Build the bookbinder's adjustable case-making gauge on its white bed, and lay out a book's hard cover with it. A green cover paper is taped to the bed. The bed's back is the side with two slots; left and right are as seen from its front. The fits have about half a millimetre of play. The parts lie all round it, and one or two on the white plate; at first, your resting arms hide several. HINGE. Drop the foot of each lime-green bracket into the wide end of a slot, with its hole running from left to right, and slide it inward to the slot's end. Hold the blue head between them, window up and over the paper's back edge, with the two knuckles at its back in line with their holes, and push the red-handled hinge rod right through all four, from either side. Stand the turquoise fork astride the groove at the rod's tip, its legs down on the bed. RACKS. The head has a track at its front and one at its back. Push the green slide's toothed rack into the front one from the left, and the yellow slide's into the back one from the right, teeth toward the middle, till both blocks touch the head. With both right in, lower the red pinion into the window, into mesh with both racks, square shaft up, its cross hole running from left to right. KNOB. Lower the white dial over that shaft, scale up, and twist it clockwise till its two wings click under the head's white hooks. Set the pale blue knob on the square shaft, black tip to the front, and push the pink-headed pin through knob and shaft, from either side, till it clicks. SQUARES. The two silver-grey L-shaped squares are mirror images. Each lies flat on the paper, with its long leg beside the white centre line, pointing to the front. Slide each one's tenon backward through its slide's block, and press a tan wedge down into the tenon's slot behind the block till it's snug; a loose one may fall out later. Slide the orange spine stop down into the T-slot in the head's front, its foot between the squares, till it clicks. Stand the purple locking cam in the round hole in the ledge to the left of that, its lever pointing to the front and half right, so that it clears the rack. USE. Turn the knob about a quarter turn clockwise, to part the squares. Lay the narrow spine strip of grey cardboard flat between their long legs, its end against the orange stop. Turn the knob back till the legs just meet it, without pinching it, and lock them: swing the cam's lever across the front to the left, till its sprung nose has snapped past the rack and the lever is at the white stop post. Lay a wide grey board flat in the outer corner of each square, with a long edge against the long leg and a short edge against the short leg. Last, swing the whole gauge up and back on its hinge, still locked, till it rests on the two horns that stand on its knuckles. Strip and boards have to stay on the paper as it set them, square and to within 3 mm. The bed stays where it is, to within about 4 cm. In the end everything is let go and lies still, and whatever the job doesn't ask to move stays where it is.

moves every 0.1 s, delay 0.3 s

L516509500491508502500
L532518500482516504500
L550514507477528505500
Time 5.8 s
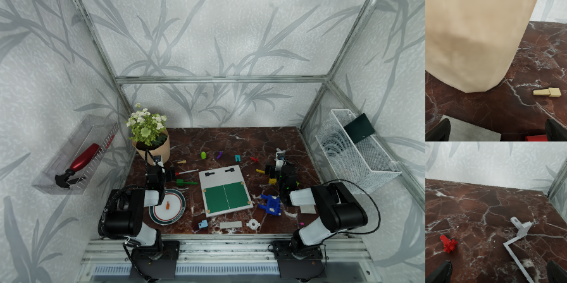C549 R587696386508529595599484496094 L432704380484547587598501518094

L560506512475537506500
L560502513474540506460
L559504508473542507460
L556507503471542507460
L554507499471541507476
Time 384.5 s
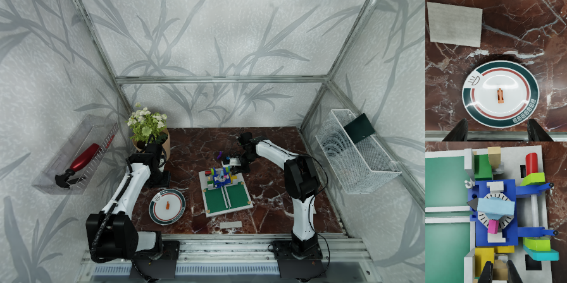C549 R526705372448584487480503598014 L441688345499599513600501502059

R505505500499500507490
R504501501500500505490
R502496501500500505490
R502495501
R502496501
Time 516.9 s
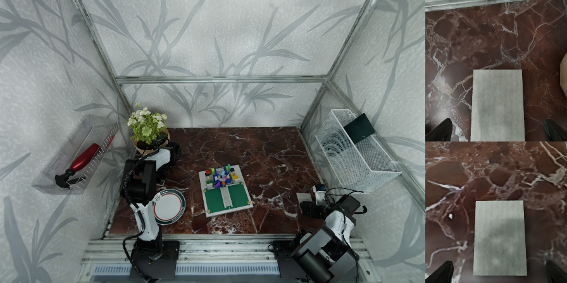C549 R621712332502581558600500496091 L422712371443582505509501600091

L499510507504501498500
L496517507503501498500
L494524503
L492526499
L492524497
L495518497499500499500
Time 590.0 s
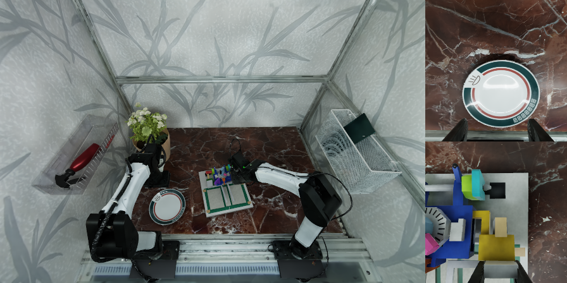C549 R534706365491591539598501522028 L440688345499599513600501503059

R493472520511501506500
R493474519511501505500
R494476517510502505500
R494479515509502505500
R494485512507501504500
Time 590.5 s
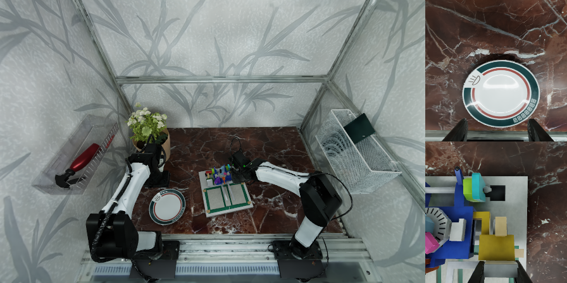C549 R534705366490591540597501523028 L440688345499599513600501503059

R495493508505501503500
R496498504502501502500
R496499503
R497500502
R497502500
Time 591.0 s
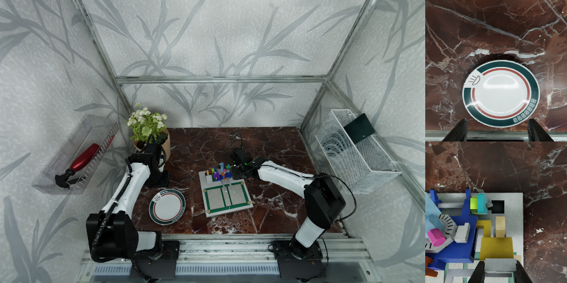C549 R534699370488588546597502522028 L440688345499599513600501503059

R497503499
R498505498
R498506497
R498506496
R498506496
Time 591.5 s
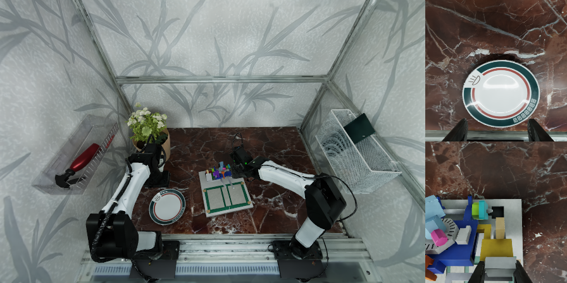C549 R533697371487586549598502522028 L440688345499599513600501503059

R499506496
R499506496496499500500
R500505496495499500500
R500503499494499499500
R499502501493498498500
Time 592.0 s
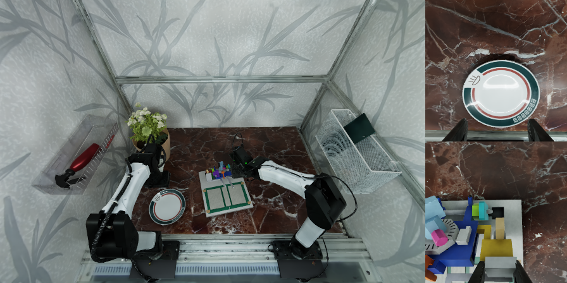C549 R533697371487586549598502521028 L440688345499599513600501503059

R499500504492498498500
R498498507492498498500
R498497510493498498500
R497496512494498499500
R497497514495498499500
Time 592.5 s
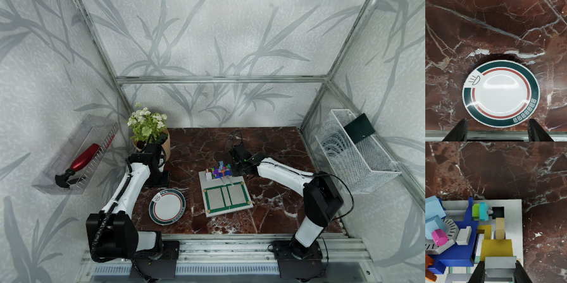C549 R533696373488589544598503521028 L440688345499599513600501503059

R496497514496498499500
R497499512497498500500
R497500512
R497501511
R496501511
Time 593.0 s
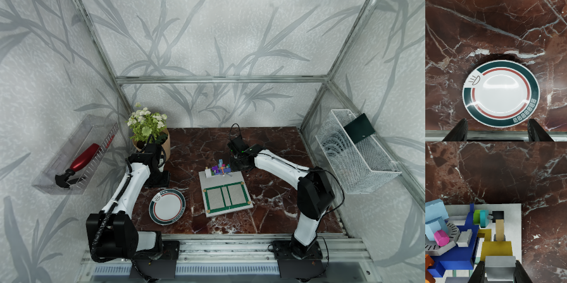C549 R532694376489591539598503520028 L440688345499599513600501503059

R496501512
R496501514
R496502511
R497503508
R497504506
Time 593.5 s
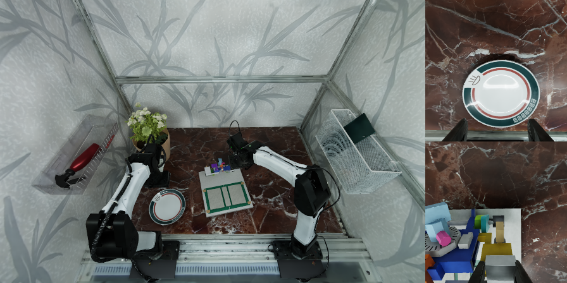C549 R531693379489592538598503520028 L440688345499599513600501503059

R498505505
R498505504
R498505503
R498505501
R499506500
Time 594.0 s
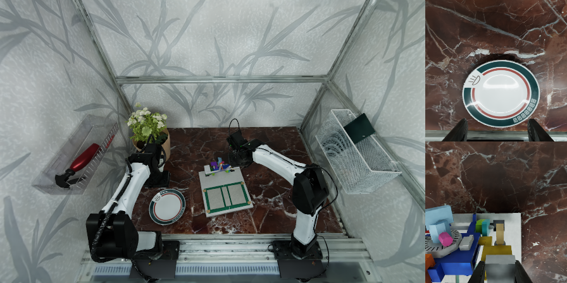C549 R531692381489592539598503520028 L440688345499599513600501503059

R499506499
R499506498
R499506497
R499506497
R500506497
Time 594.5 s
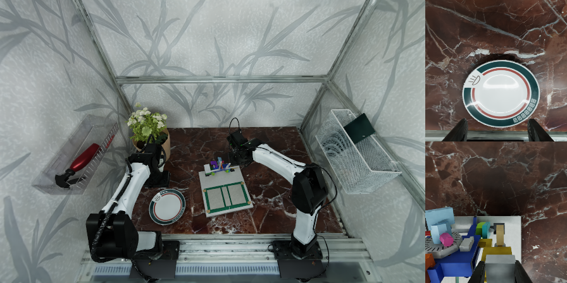C549 R531692382488591539598504521028 L440688345499599513600501503059

R500506496
R501505496
R501506496
R501506496497500499500
R502506496496500498500
R501506499494500498500
R501505502493499497500
R500505505493499497500
R500506505492499498500
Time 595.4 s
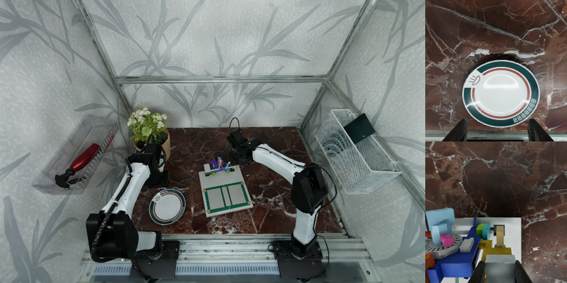C549 R530692383488591539598503521028 L440688345499599513600501503059

R500506505493499499500
R500506505493499499500
R501506503494499499500
R501506501494500499500
R501505500494500499500
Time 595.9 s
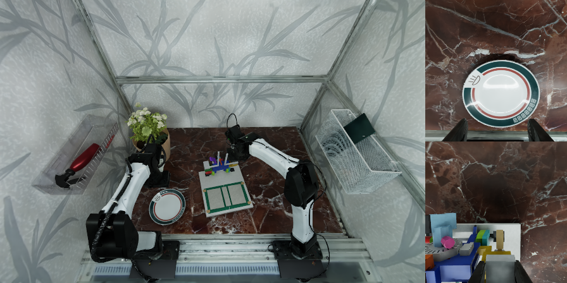C549 R529692388490593536598502522028 L440688345499599513600501503059

R502505498494500499500
R502505497495500500500
R502504496495500500500
R502503494495500500500
R502503493495500500500
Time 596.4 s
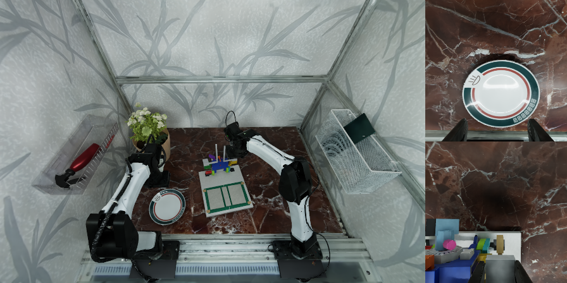C549 R528692392490593535598502521028 L440688345499599513600501503059

R503503492495500500500
R503503492495500500500
R503503492495500500500
R503503492495500500500
R503503492496500499500
R503503492496499499500
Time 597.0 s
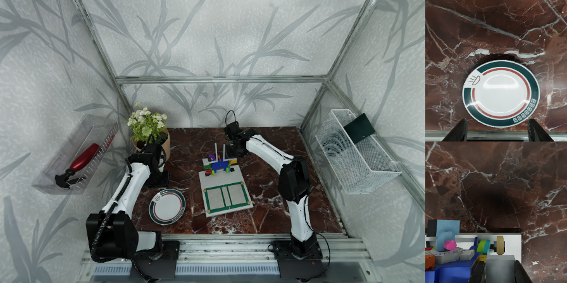C549 R528693393490593535598503521028 L440688345499599513600501503059

R503503492496499499500
R502502492496499499500
R502502492497500499500
R502502492497500499500
R503502493497500499500
R503502493497500499500
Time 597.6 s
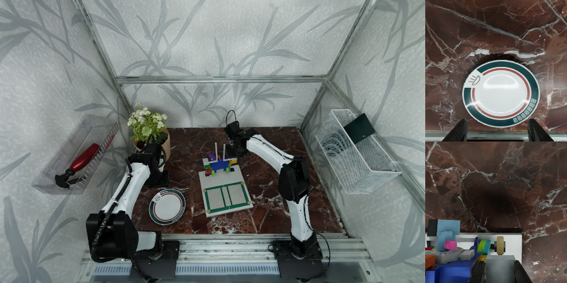C549 R528693393489593534598504521028 L440688345499599513600501503059

R503502494
R503502494
R503502494
R503502495
R503502495
R503502495
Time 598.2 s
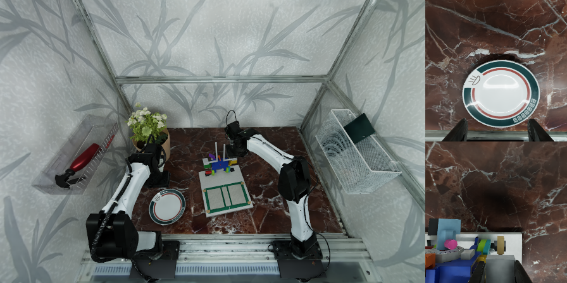C549 R528693393489594533598504521028 L440688345499599513600501503059

R503502495
R503501495
R503501495
R503501496
R502501497
R502501498
R502501498
R502501498
R502501498
R502501498
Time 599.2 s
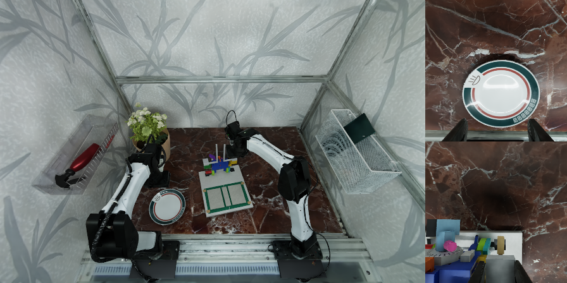C549 R528693392489594532598505521028 L440688345499599513600501503059

R502501499
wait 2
R501501500
R501502501499499499500
R500502503
R500503506
R499503507
R497504509
R496504510
R496505511
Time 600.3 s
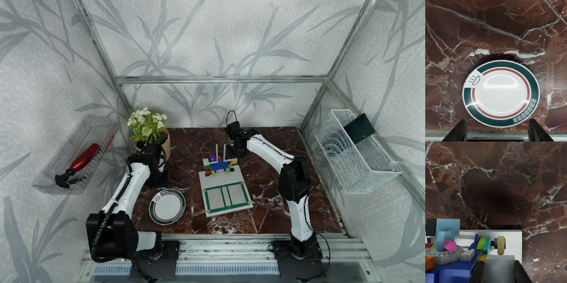C549 R529693392489594532598505521028 L440688345499599513600501503059

R496505511
R496504510
R496504510
R497504510
R497504510
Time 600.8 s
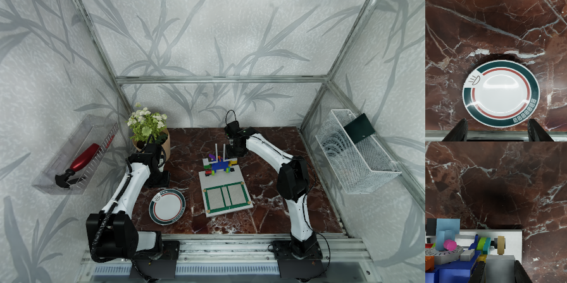C549 R528693392490595530598504521028 L440688345499599513600501503059

R496504510
R497504508
R498504507
R498504506
R498504505
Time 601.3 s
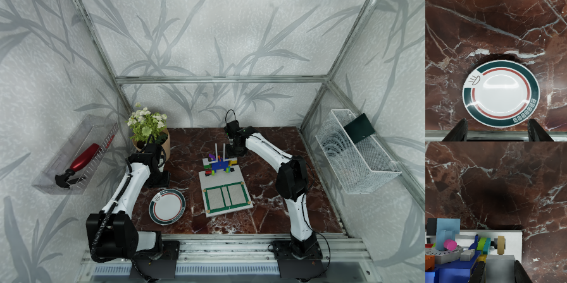C549 R528693393490595529598504521028 L440688345499599513600501503059

R498504504
R499504504
R499504504
R498503504
R498503504
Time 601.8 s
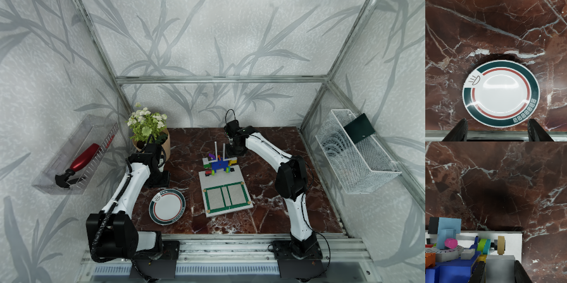C549 R528693393489595530597504522028 L440688345499599513600501503059

R498503503
R499503503
R499503503
R499503503
R499503502
R499503502
R498503502
R499503502
R499503502
R499503503
R499503502
R499502502
R500502502
R500501502
R499501502
R499501502501500500515
R499501502501500500515
R501500499500500500511
R505496493
R505493492
R505492493
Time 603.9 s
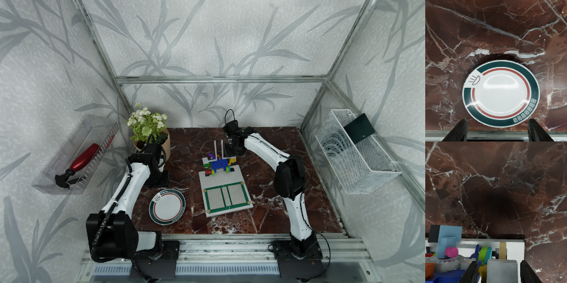C549 R527695396488594532597505522042 L440688345499599513600501503059

R504492494
R503492495
R502491497
R502491497
R501492498
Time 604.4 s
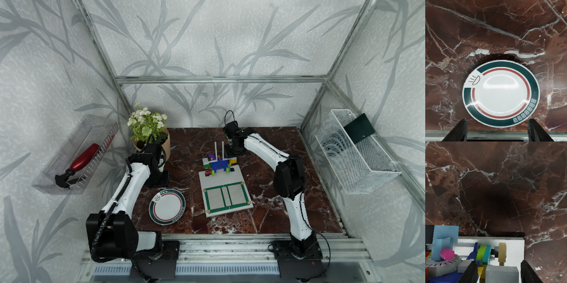C549 R527696395489595530597504522042 L440688345499599513600501503059

R500495499
R499498501
hold
hold
hold
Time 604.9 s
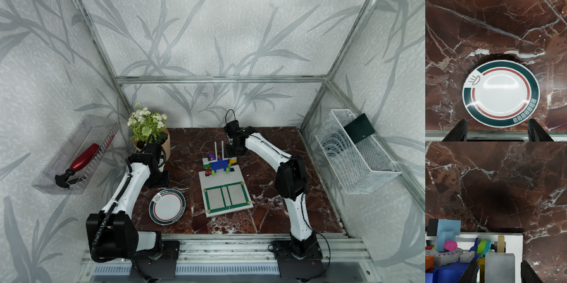C549 R528694394489595530597504522042 L440688345499599513600501503059

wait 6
R502498499500500499500
R504495496499501499500
R506489492498501499500
R508483489497502499500
R507478487494506503500
R507474486491510506500
R506475487488516510500
R506479488485520513500
R508486489480527516500
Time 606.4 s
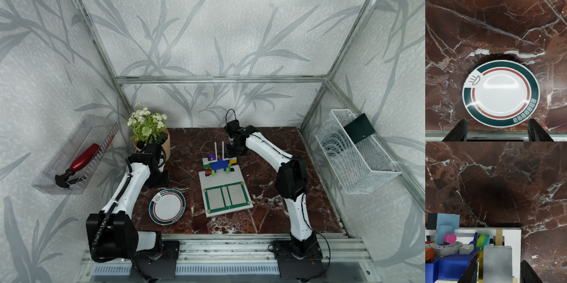C549 R529691391489596526598506519042 L440688345499599513600501503059

R509493489474532518500
R509501493470535520500
R508509495467536520500
R507514495466536519535
R505512495466536519535
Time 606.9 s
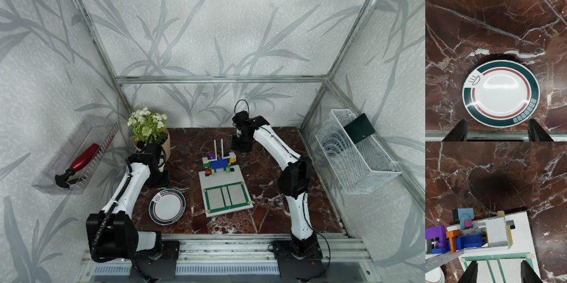C549 R532681391474595516595528485042 L440688345499599513600501503059

R503509496466536519520
R502507499466535520500
R502509501465535520500
R502511502464534520500
R500513502462532520500
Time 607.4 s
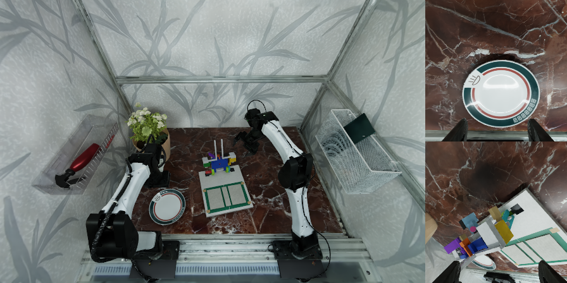C549 R537683392454589499569535436077 L440688345499599513600501503060

R499517500461531520500
R496523497461526518500
R493525495463523516500
R488525495474513510500
R485526492483504505500
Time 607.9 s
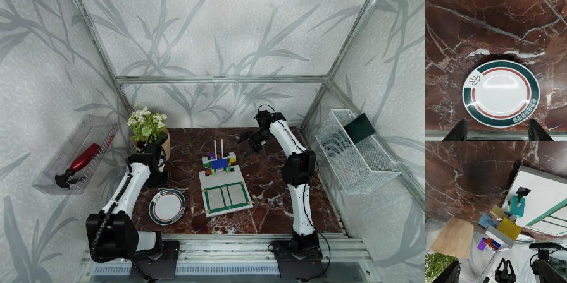C549 R539686394433574491530515406077 L440688345499599513600501503060

R488520494490500502500
R491516494493499501500
R493513494493499501500
R494512494493500501500
R495512494493500501500
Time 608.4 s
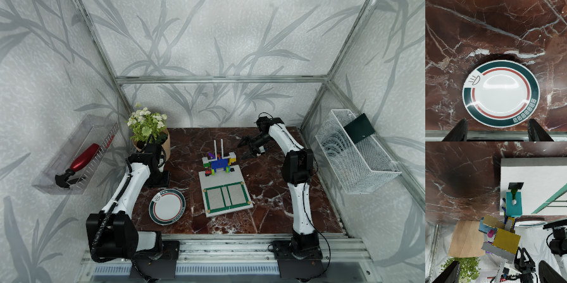C549 R537691393427567486520502402077 L440688345499599513600501503060

R495512494493500501500
R496511494494500501500
R497508495495500500500
R498503496497500500500
R499499498
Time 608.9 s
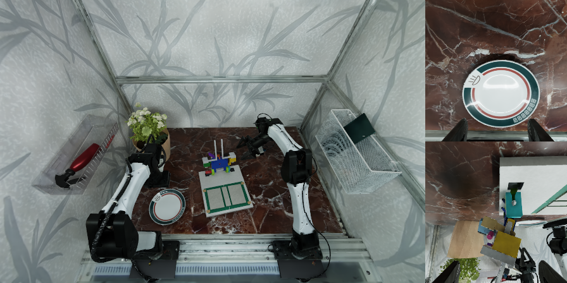C549 R536693393427566484520499402077 L440688345499599513600501503060

R500498499
R501498499
R501498499
R501498499
R501498500
R501498500
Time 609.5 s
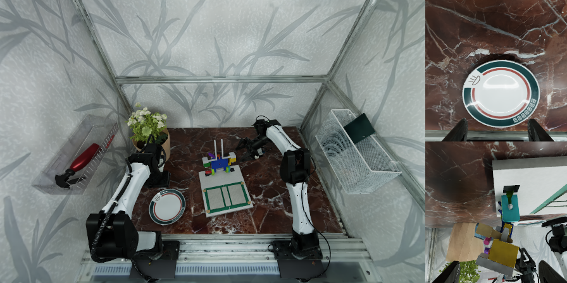C549 R535694392427566482520496402077 L440688345499599513600501503060

hold
R500498501
hold
R498500500498500500500
R496501499496500499500
R492504502496500500500
R489509504495500500500
R487513504497500500500
R487513504499500500500
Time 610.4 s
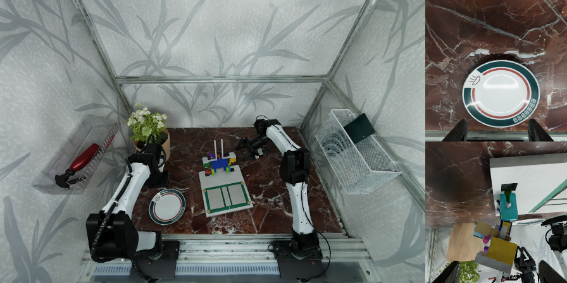C549 R535694392427566481520494402077 L440688345499599513600501503060

R487512501
R488513501
R489513500
R490508501
R490503502503500501500
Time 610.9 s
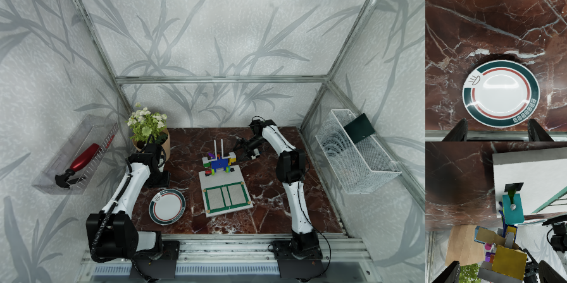C549 R531698392427565478520490403077 L440688345499599513600501503060

R490501502503500501500
R491498502503500501500
R493498501
R496497501
R498496501
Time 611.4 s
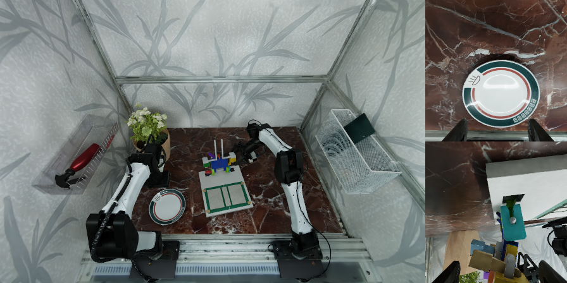C549 R528702390428565477521489403077 L440688345499599513600501503060

R498494502503500501500
R498493502503500501500
R498491503504500501500
R498491503504500501500
R498491503504500501500
